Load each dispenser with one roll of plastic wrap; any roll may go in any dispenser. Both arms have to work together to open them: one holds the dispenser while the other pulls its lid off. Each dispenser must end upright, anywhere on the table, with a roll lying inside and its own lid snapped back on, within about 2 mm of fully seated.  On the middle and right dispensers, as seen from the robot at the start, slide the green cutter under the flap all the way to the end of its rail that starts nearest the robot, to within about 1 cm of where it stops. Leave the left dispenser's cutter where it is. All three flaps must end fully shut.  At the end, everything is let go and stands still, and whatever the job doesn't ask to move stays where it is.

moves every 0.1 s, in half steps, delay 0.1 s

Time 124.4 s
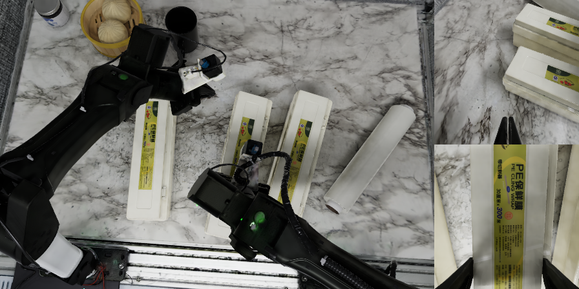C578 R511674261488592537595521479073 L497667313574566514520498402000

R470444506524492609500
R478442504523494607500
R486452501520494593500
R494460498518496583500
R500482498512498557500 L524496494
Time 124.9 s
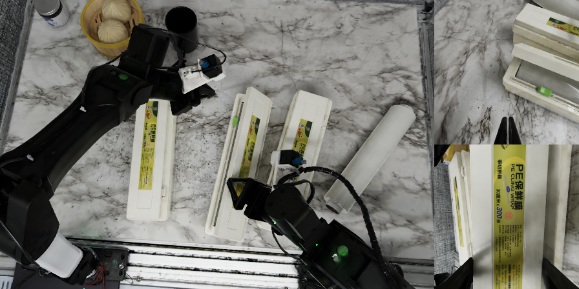C578 R514670261445569547571568484073 L497667313574566514520498402000

R508502495506500536500 L547492491500498500500
R502506498501500520500 L542492493
R500508498501500512500 L530490500
R498508498499500508500 L511490513504494498500
R498508498498500506500 L501490520504494498500
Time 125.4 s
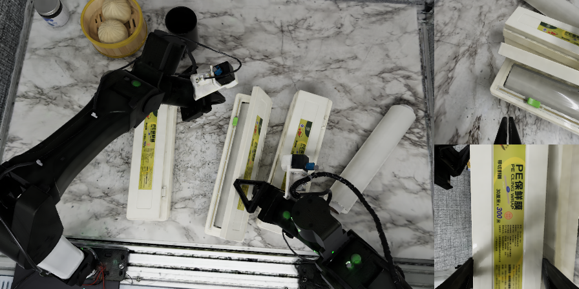C578 R515669260432552551555583488073 L503667309574566511519496402000

R498510498 L501490518504494498500
R498508498 L501492516
R498510498 L501492516
R500508498 L501494512
R500508498 L501494510
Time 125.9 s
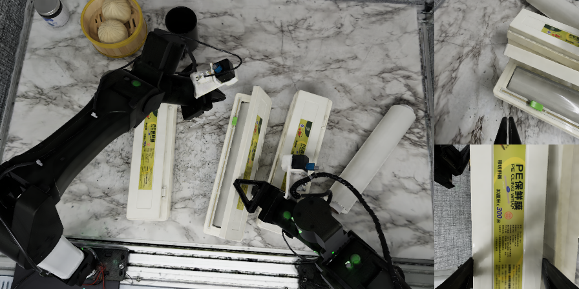C578 R515669260431550552552584488072 L503666310574566514521497402000

R500510498 L500498506
R500510498
R500508498
R502504498 L500504500
R502504498 L500506500
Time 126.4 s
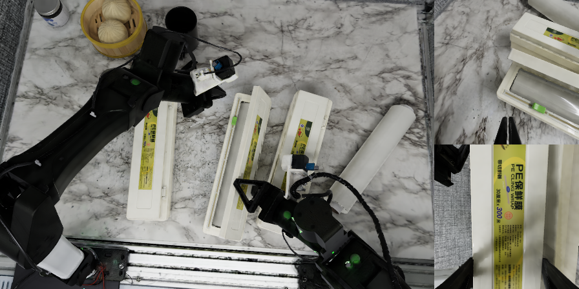C578 R515669261430549552552585488072 L503665311574565515522498402000

R502504498 L500506498
R502506498 L500506498
R502506498 L500506498
R502504498 L500506498
R502504498 L500506498
R502504498 L500506498
R502504498 L500506498
R502504498 L500506498
R502506498 L500504498
R502506498 L500504498
R502504498
R502504498
R502504498 L521520489500504502500
R502506498 L545538479
R502506498 L560552474500506502500
R502504498 L570560465498506502500
R502504498 L547550477
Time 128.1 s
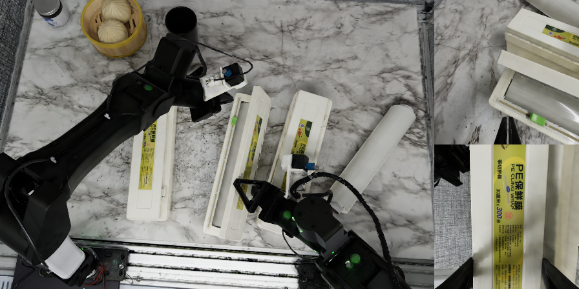C578 R515669261430549551551585488072 L509670309574566513519498402000

R502504498 L519538489
R502506498 L504530496
R502506498 L500528496
R502506498 L499518492504496496500
R502504500 L499508488504494496500
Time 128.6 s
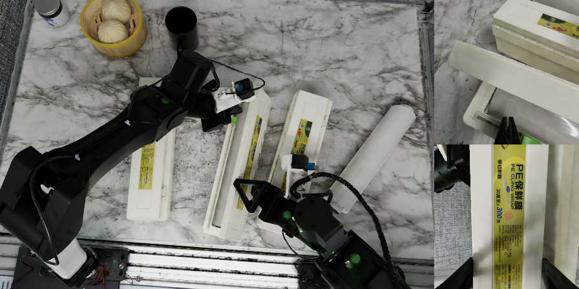C578 R515669261430549551551585488072 L513677306575566512518498402000

R502504500 L490508465502494500500
R502504500 L478508445498492504500
R502504498 L472508418496494506500
R502504500 L471508402494496506500
R502504500 L470508388494496506500
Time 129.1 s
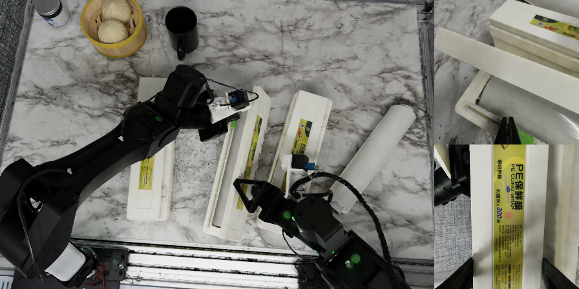C578 R515669261430549551551585488072 L511677300576562518521502402000

R502504500 L468508380492496505500
L465508372492496505500
L465510370492496505500
L463512372492496507500
L461514376490496507500
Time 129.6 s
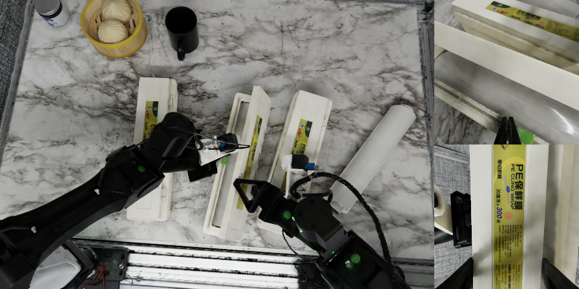C578 R515669261430549551551585488072 L505677277575563518522501403000

L460516384491496509500
L458518389491496509500
L461520400491496511500
L462520408491496511500
L465518424493496509500
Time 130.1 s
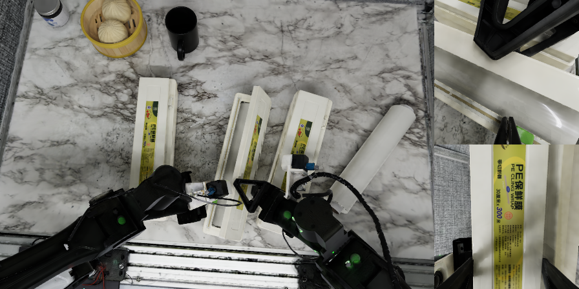C578 R515669261430549551551585488072 L500677256575564517522500402000

L467518434495498508500
L472516448494498506500
L477514457496500506500
L482512465496502504500
L486510467498506504500
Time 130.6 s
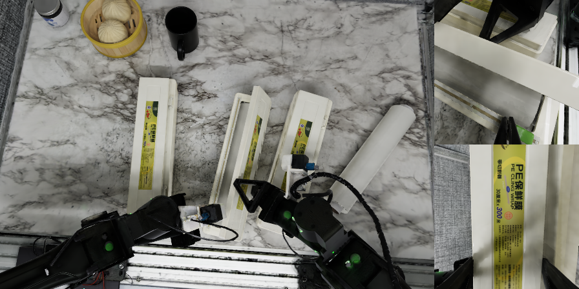C578 R515669261430549551551585488072 L497677246575565516521500402000

L485492489498504504500
L484476507
L467460522
L456444533
L448442530500506498500
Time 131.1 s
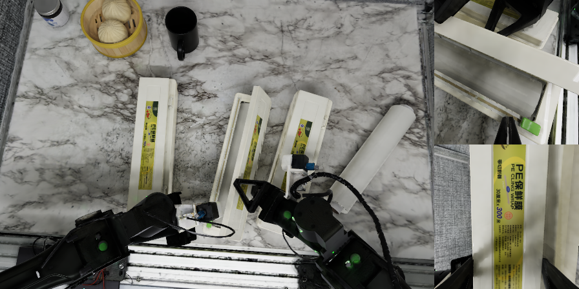C578 R515669261430549551551585488072 L494675248573567516523499403000

L447450516500512498500
L456466499498514500500
L467474490498516502500
L483480483500516500500
L493482484500512498500
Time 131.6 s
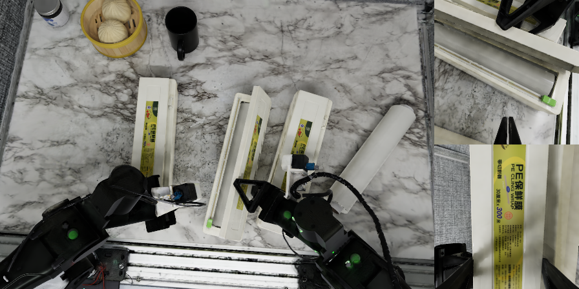C578 R515669261430549551551585488072 L486669255573566517524498403000

L497484486502510498500
L499482488502508498500
L501480492504506496500
L502480494504506496500
L502482496504504496500
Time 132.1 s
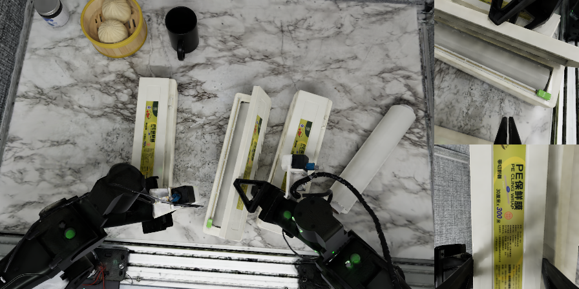C578 R515669261430549551551585488072 L485669253573568513520497402000

L502488498
L500496498
hold
hold
hold
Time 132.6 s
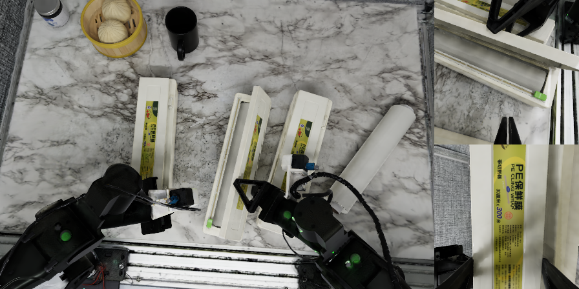C578 R515669261430549551551585488072 L485666253574566513518499402000

R516526497492504472500 L470498506500500500531
R530548494486508447500 L443494510500498500531
R530548496481508423500 L420492509500498500540
R534552494477508405500 L418496498498504500532
R536548492477508397500 L419502488494512502540
R537544491477510395500 L421502481494516502537
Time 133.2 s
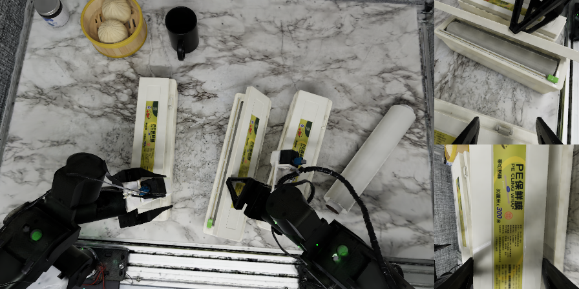C578 R513670261447571547573566483072 L472663258574565519525500403064

R536540492479508401500 L451502487488496503522
R534538494480508407500 L479508491480476503507
R532532494485506423500 L498512498476458504500
R528526496487504435500 L493516519472438506500
R524522496493504450500 L488522535470424506500
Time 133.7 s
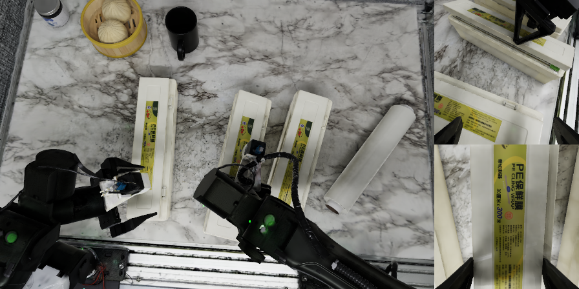C578 R510674262490593537596519478072 L464662258571566523534496406093

R520518497493502460500 L485526545470418508500
R514516499496500474500 L481526551472414508500
R506514500497500484500 L480524554474412508500
R506510500499500490518 L480516558478410508500
R506508500499500490518 L480508560480410507500
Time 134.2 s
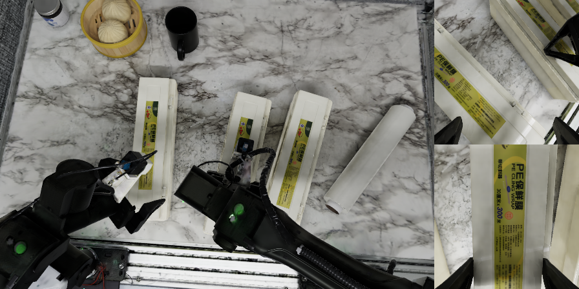C578 R509675262503594533597505478072 L464664261557574536566485426093

R498464498509496491512 L480500562484410507500
R484412503524494498500 L480500560484408507500
R451406483538488497500 L477502550486416507500
R422414467552486500500 L475504540488424507500
R397436453562486502500 L474508528490440507500
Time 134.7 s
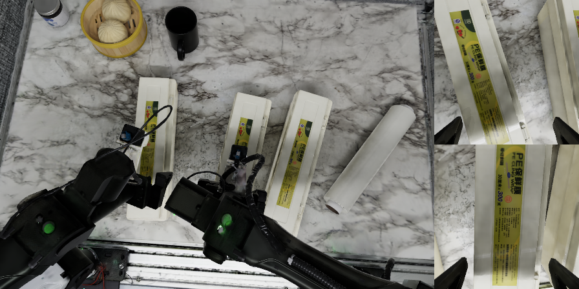C578 R507672256509593535599497484089 L464665270531583546594481470093

R386452452566490503500 L475508522492450507500
R381464456570492503500 L479508513497466508500
R379464458571494507500 L480508507499478508500
R387456466567494509500 L484508503501486508500
R400452473563496514500 L484508503501490508500
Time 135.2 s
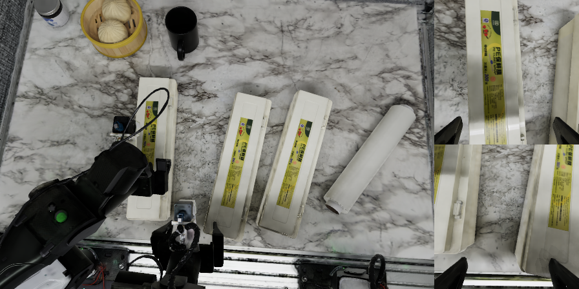C578 R486671239506578562600494498089 L462665273521586547598481491093

R425450487553498512500 L486506505503492508500
R442452498545498511500 L488506505503492508500
R461454509535500512500 L490506503500494506500
R473458514527500512500 L492506501500496504500
R481460513521500511500 L494504500
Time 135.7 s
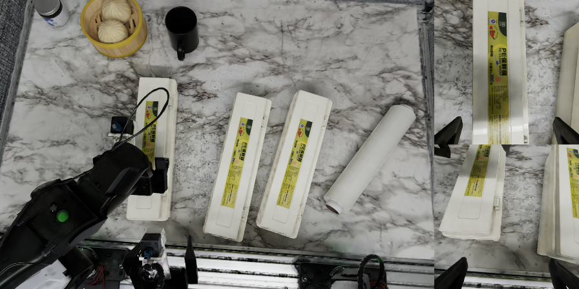C578 R475670233504564576600494500089 L461666273517586549598483495093

R479464511517498511500
R477466510517498511500
R477466510515498513500
R478472508515498511500
R486482507511498507500
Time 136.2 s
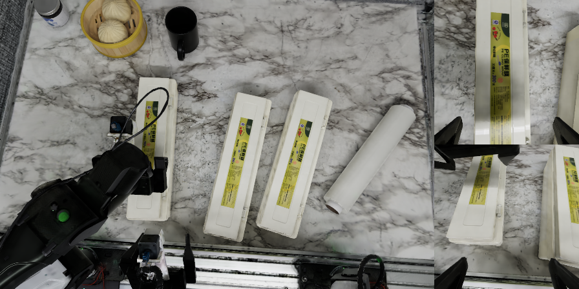C578 R474667235503561579600497499089 L460666274516586549599484495093

R490490503506498504500
R494496502
R494498500
R496502500
hold
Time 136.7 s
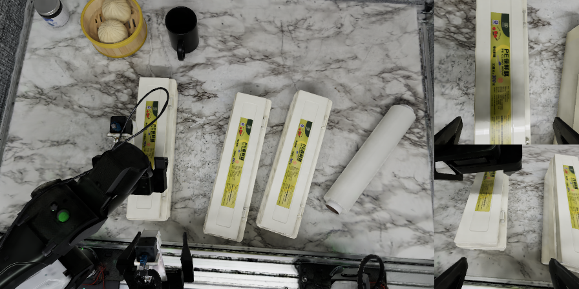C578 R473665235501557582600499500089 L460666274516586549599484495093

hold
hold
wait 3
L504516498494502504500
L506530498491502511500
L506546498485502515500
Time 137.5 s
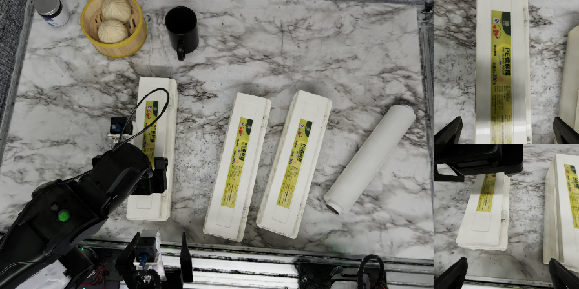C578 R473665235500557582600499500089 L460667273515586548599485496093

L506552496483502517500
L504544498485502515500
L502534498489502511500
L502528500491500511500
L502526500491500509500
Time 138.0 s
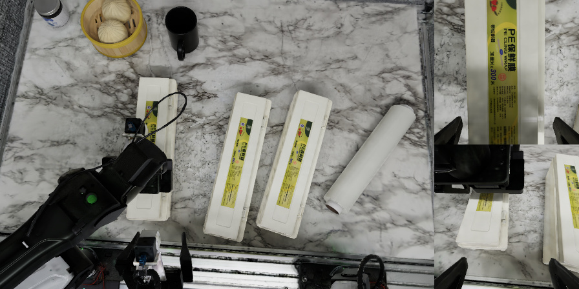C578 R473665235500557582600499500089 L461676273507592539600494496093

L502528500491500511500
L504526502491500511500
L504516504494500506500
L504506504
L504496506
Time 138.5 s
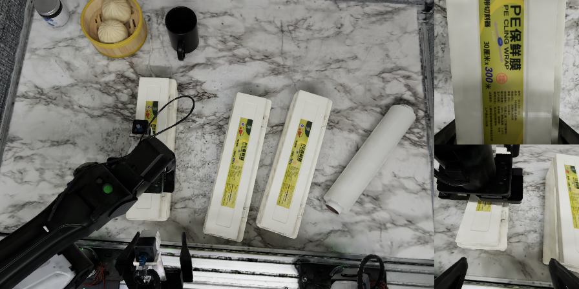C578 R473665235500557582600499500089 L460681272502594533600500495093

L504496506
L504496506
L504496506
L504496506
L504496506
L504496504
L502496502
hold
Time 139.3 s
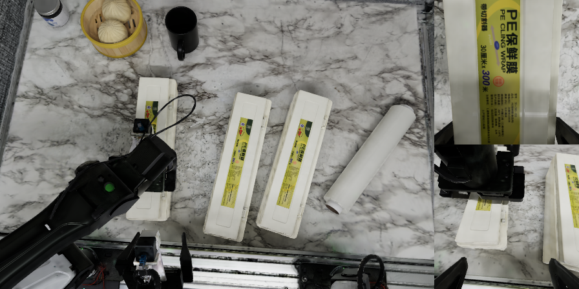C578 R473665235500558582600499500089 L461681272502594533600500495093

hold
hold
hold
L498500500500500502477
L498500500500500502477
L498500498498500500487
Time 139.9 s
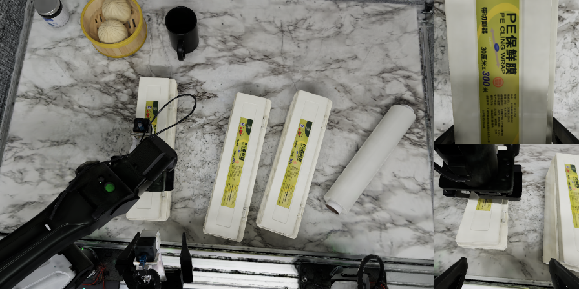C578 R473665235500558582600499500089 L461681273502594534600500496083

L498500498498500500488
L504486494498500500488
L509470489
L528476472498494500490
L547484461500490500490
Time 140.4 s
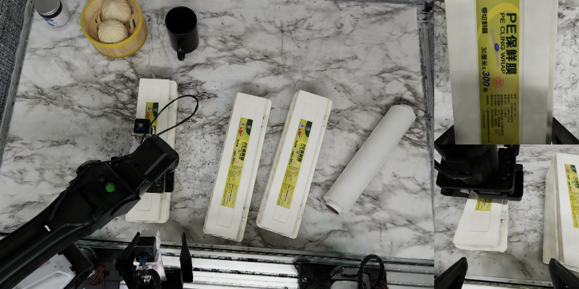C578 R473665235500558582600499500089 L461680272500595533600501495083

L538506471502488500490
L515520491504486500490
L498516506506486498490
L492512507504490500490
L492510505504492500490
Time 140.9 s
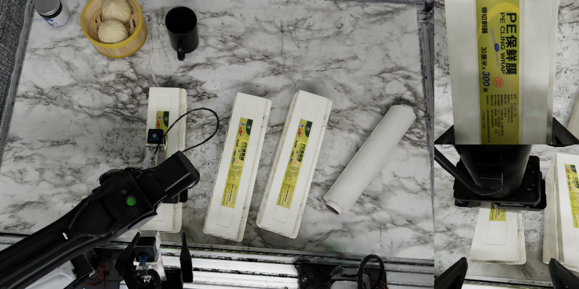C578 R473665235500558582600499500089 L468680266500595532600501498083

L492508505
R495534492510496501500 L492508503
R491570487520490501500 L492508503
R487600485530488500500 L492506503
R479606485536486504500 L494504500
